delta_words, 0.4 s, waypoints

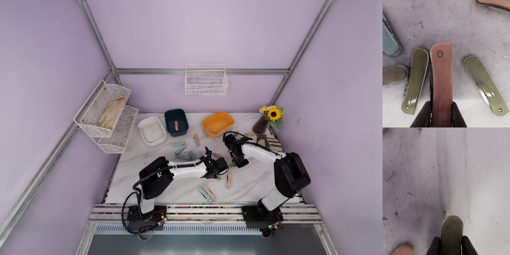R 296 824 384, 30 95 10, 35 -1 -94, 22. L 87 833 335, 2 92 40, 99 3 -12, 22. Camera 885, 0 78 63, 100 0 0

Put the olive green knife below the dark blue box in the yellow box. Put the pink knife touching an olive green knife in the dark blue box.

R left 3 away 3 tipaway 0 close 22 L right 1 up 11 away 1 tipaway 1 tipright 1 close 22
